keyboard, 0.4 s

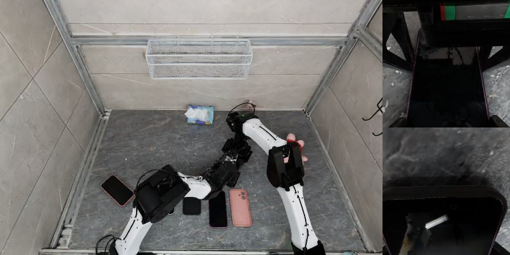R 204 885 535, -4 99 -11, 85 -2 -53, 74. L 167 874 475, 42 59 69, 85 1 -52, 71. Camera 899, 0 77 63, 100 0 0

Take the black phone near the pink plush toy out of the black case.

R> r3 i1 x17 L> a10 r14 s15 x15
